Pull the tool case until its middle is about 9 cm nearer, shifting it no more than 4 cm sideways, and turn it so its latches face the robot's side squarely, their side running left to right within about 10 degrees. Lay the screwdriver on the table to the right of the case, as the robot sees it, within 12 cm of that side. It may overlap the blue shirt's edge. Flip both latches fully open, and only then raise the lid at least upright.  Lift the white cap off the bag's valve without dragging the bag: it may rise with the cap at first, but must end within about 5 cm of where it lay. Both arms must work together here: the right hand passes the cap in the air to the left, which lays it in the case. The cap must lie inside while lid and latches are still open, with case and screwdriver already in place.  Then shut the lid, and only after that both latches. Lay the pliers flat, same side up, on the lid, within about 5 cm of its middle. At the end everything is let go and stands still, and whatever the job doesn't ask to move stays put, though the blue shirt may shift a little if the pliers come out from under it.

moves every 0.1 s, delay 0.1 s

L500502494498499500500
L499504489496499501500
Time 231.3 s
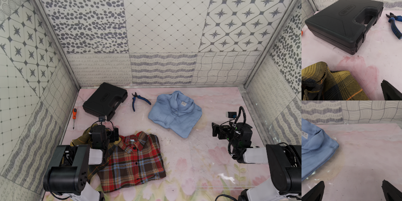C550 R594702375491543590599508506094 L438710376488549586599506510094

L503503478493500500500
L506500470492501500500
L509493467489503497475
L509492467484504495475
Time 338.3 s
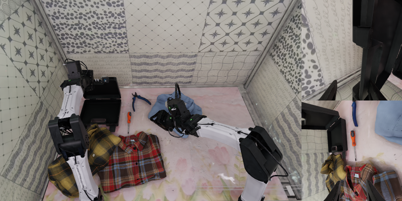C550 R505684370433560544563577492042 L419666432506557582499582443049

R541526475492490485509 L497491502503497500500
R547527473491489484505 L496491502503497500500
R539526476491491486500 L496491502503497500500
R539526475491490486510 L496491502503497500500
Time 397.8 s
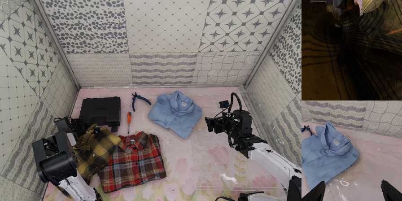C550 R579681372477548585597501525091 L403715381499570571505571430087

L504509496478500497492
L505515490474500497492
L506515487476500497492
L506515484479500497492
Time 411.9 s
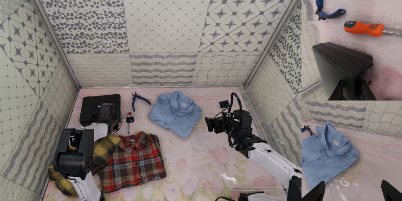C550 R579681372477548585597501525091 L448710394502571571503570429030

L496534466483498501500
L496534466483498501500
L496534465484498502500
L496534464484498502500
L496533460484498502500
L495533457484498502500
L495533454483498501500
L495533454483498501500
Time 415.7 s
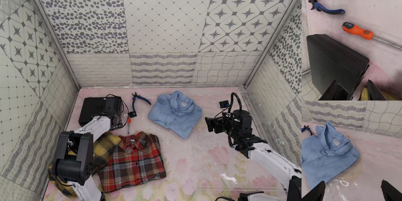C550 R579681372477548585597501525091 L452705388495582557528556422048

L513486534507472485495
L513487534507472485500
L513489533506472485494
L513490533506472485500
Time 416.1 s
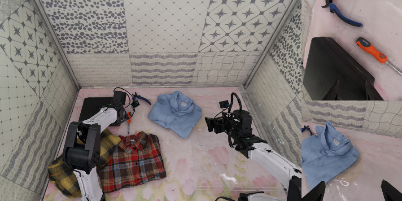C550 R579681372477548585597501525091 L457705397493582556552551431042

L513490532506472485495
L514490532506472485500
L514490531505473485495
L514490531505473485500
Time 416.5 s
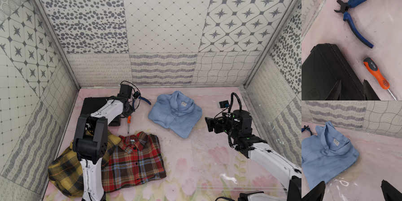C550 R579681372477548584597501525091 L462706407490583555573543447036

L514491529504473486494
L514492528504473486500
L510492519503479490500
L508492516504481491500
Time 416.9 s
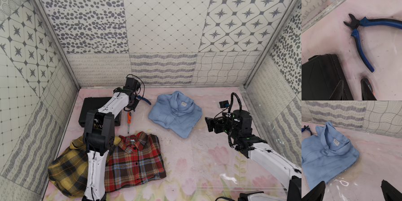C550 R579681372477548584597501525091 L467706416489584553588533466029

L506491515504483492500
L507489519505485493500
L506489517505487494500
L505489514506490496500
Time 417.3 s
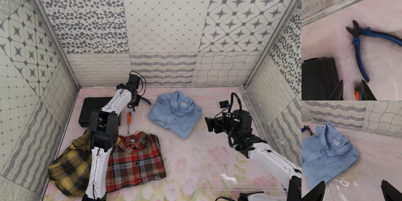C550 R579681372477548584597501525091 L469706420489585551594526478029

L504489513506492496500
L504488514507493497500
L505487516508494497500
L505486516508495497500
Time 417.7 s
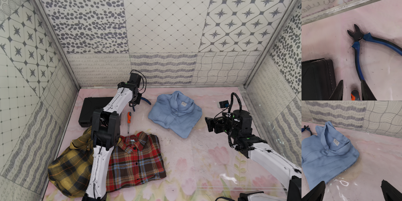C550 R579681372477548584597501525091 L470706422488585551596523484029

L505486515508495498500
L504487513507496498500
L503488510507497499500
L502489509506497499500
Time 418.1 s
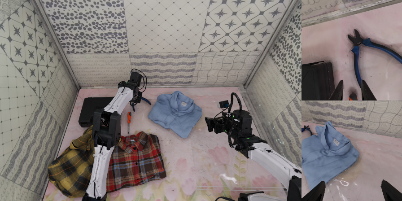C550 R579681372477548584597501525091 L471705424489584553597521487029

L502489509506497500500
L502489508506497500500
L502489508506498500500
L501491507505499500500
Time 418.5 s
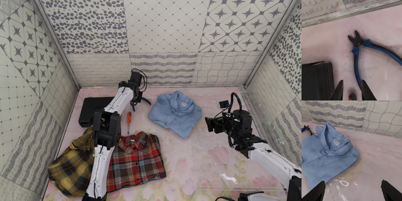C550 R579681372477548584597501525091 L472705425488583554597521489029

L499493506504499500500
L499494504
L499495502
L499496501
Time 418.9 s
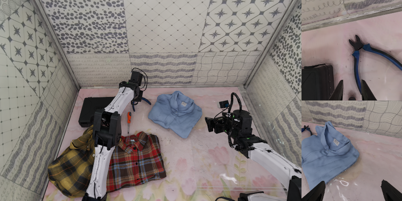C550 R579681372477548584597501525091 L472703426487582556597522490029

L499497500
L499497500
L499497500
L500497500
L500497500
L499497500
L500497500
L500498500
L500498499
L500498499
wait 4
L505502507503503495500
L509506514506505490500
L509521517506507487500
L505532517504508486500
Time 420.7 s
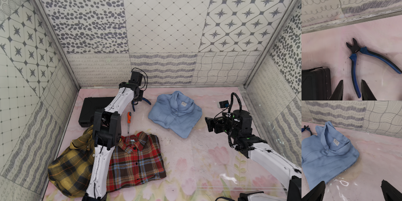C550 R579681372477548584597501525091 L474704428492580559598517489029

L502527514503506489500
L500528512502505492500
L501533508500505494500
L502541504497505496500
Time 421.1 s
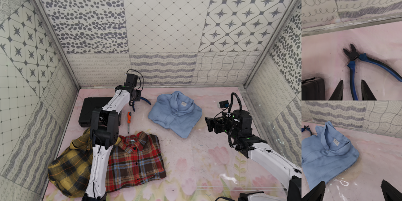C550 R579681372477548584597501525091 L473708432502578563599508486029

L500542502496504497500
L497544501494502499500
L497543499494501501500
L497540499494501501500
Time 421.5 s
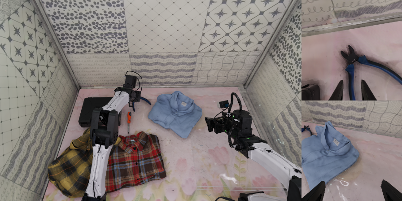C550 R579681372477548584597501525091 L473712433506578563599506484029

L497536500494501502500
L497531501495501501500
L497529503496500501500
L497530502496500501500
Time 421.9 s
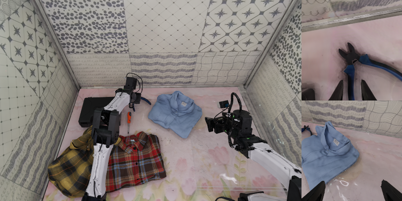C550 R579681372477548584597501525091 L473716434505579561598506484029

L497530501496500501500
L497529499495500501500
L497526499496500501500
L496524499496500501500
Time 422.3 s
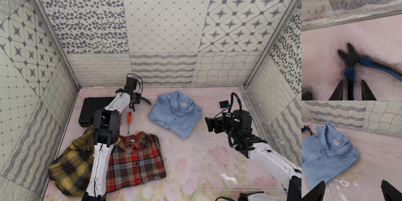C550 R579681372477548584597501525091 L473718434505579561598506484029

L496524499496500501500
L496524498496500501500
L497522498496501501500
L498515497497501501500
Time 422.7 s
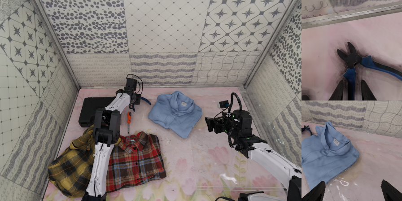C550 R579681372477548584597501525091 L472721435505580560599506484029

L500505499
L501504499
L501504499
L501503498
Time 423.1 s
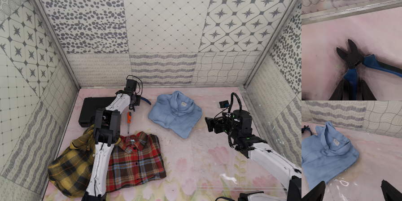C550 R579681372477548584597501525091 L472723435504580559598507483029

L500503497
L500503497
L500503498
L500503498
L500503498
L500503498
L500503498
L500503498
L500503498
L500503498
L500503498
L500503498
L500503498
L500503498
L500503498499500500470
L500503498499500500470
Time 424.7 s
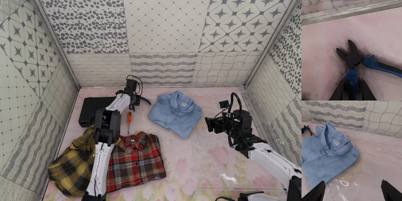C550 R579681372477548584597501525091 L472723435505580559598507483022

L499502498499500500486
L499502498499500500486
L499502498499500500486
L499502498
L500502498
L499502498
L499502498
L500502498
L499501498
L500501499
hold
L499499496498500500490
L499498492497500500490
L498486488496500501490
L497475484495500501490
L497460479495500500490
L498445479497500500490
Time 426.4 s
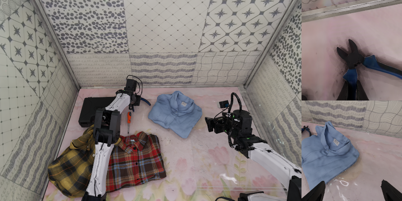C550 R579681372477548584597501525091 L472722432504583556598507483014

L499430483502501497490
L500417491507502494490
L502419504512502493490
L503424515516501494490
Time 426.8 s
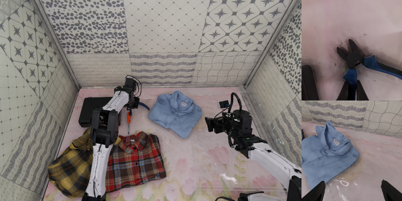C550 R579681372477548584597501525091 L470719421504590543598505481014

L489426515518502492490
L476424511519504490490
L478426513520503491490
L487426522522502493490
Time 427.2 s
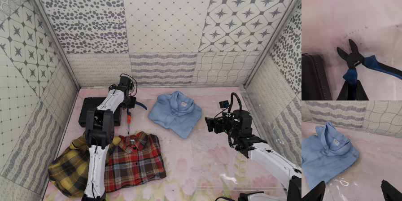C550 R579681372477548584597501525091 L465714417509591541598500480014

L504432528523502495490
L509440524520504496490
L506442520519503496490
L501442519519502497490
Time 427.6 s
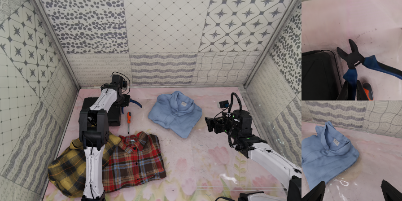C550 R579681372477548584597501525091 L460710418511589543598498480014

L499441518519501497490
L497439520519501497490
L495437522520500497490
L494437522520500498490
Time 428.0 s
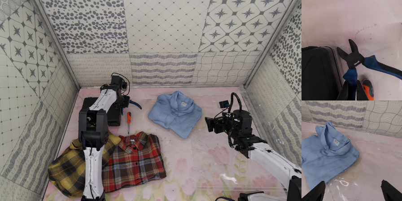C550 R579681372477548584597501525091 L459711416512590542598497478014

L494439521519500498490
L496441521519500499490
L497443521519499499490
L497444521518499499490
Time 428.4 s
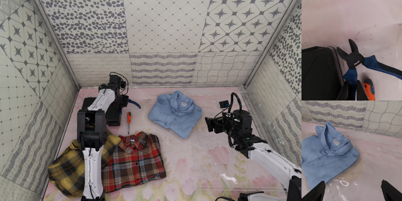C550 R579681372477548584597501525091 L458709416513590543597497478014

L497444522518499499490
L497444522519499499490
L497444522519499499490
L497446521518499499490
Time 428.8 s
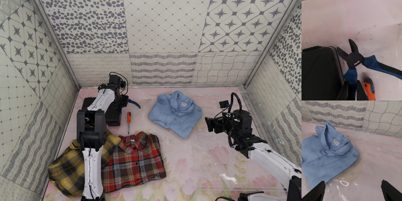C550 R579681372477548584597501525091 L458708417513589544597497478014

L500455519515499499490
L502470514511500499490
L503486509506500499490
L503496505
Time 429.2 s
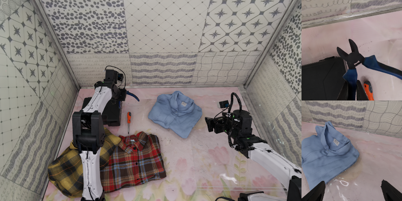C550 R579681372477548584597501525091 L457696421513582556598499478014

L503499502
L502500501
hold
L493499500501501499490
L484498499502502497490
L472499494502502497490
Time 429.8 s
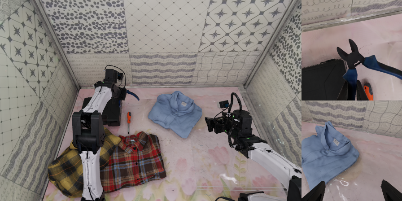C550 R579681372477548584597501525091 L457695422513581557598499478014

L461501488500502498490
L457502483
L459503483499503499490
L463505482499504498490
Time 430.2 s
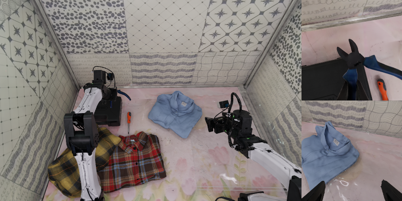C550 R579681372477548584597501525091 L443694420513580559598498480014

L465506482499504498490
L479506487499504498490
L478507489500504499490
L476509490500504499490
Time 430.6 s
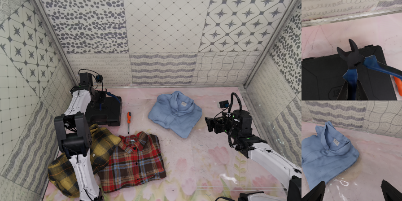C550 R579681372477548584597501525091 L429694417512580559598499481014

L475510489500504499490
L475516490500503499490
L480520491500503499490
L489523492499504499490
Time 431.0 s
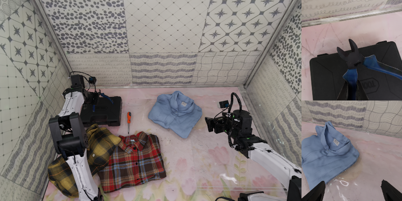C550 R579681372477548584597501525091 L420696416511579561598501481014

L496521494498504498490
L500522495498503498490
L501525494497503498490
L502528493496502498490
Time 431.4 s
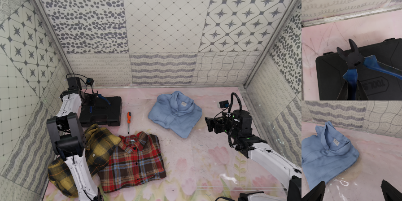C550 R579681372477548584597501525091 L417697416511578562598503480014

L501528492495502497490
L502528491495501497490
L502530490494501497490
L504532488492501496490
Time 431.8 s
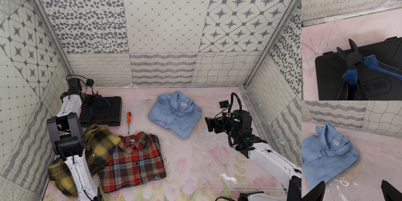C550 R579681372477548584597501525091 L416699415510578562598503480014

L504529489493501496490
L503527490493501497490
L504527490493501497490
L503527490493501497490
L503527490493501497490
L503527490493501496490
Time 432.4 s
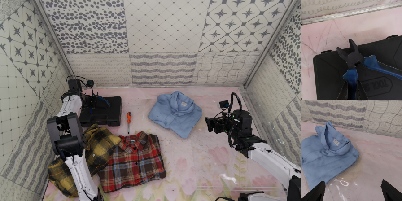C550 R579681372477548584597501525091 L416700415511578562598503480014

L503526491494501497490
L503520492495501497490
L503510495497501498490
L502501499
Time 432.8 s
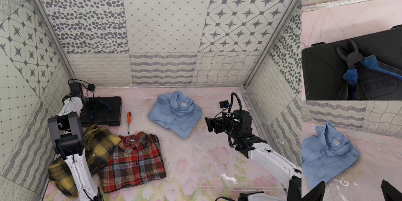C550 R579681372477548584597501525091 L417706412512581557598500479014

L502501499
L501501499
hold
hold
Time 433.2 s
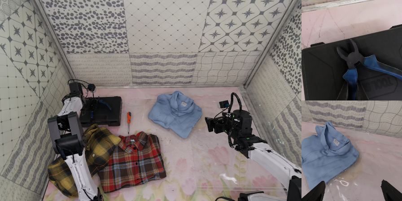C550 R579681372477548584597501525091 L417706412513581558598499479014

hold
hold
L501501499499500500517
L501501499499500500517
L500501499499500500514
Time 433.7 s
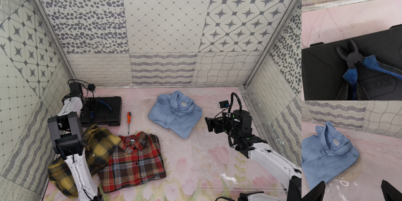C550 R579681372477548584597501525091 L417706412514581557598499478022

hold
hold
hold
hold
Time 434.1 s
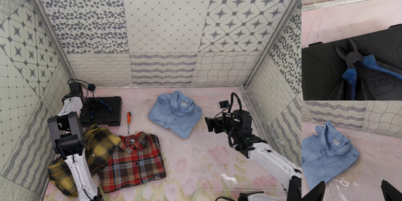C550 R579681372477548584597501525091 L418706412514581557598498478030

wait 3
L500497495499500500500
L501493489498500499500
L499478481500500499519
L498464473503499499519
L500450463507498500530
L502437460513497500520
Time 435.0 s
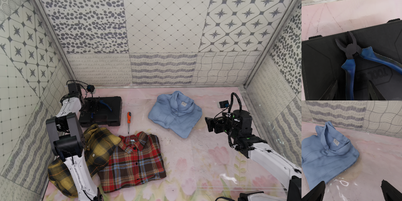C550 R579681372477548584597501525091 L417704407514582555598497479053

L507435457516497500530
L509440456517496499520
L509453463514495498516
L507465473511496497506
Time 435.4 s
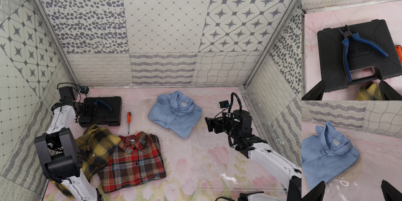C550 R579681372477548584597501525091 L418688392511576564598500483089

L505475483509497497500
L504482486507497497500
L504484487506498498500
L505482489506498498500
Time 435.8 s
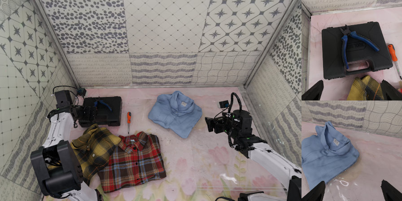C550 R579681372477548584597501525091 L419683386510573567599499486093

L504483492506499499500
L503485492506499499500
L503486491505498499500
L503486490505498499500
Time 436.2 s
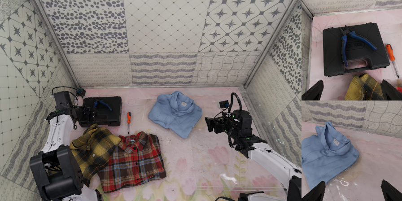C550 R579681372477548584597501525091 L420681383510572569599500487093

L502484490506498499500
L502486491505498499500
L501488494504498499500
L502490496504499499500
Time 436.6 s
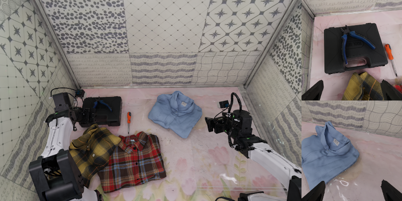C550 R579681372477548584597501525091 L420679381509571570599500488093

L502491496504499499500
L502491496504499499500
L502492496504499499500
L501491498504500499500
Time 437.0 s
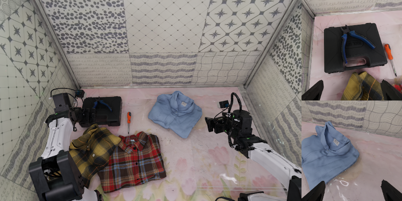C550 R579681372477548584597501525091 L420679381509571570599499488093

L500493501503500499500
L500496502
L501499502
hold
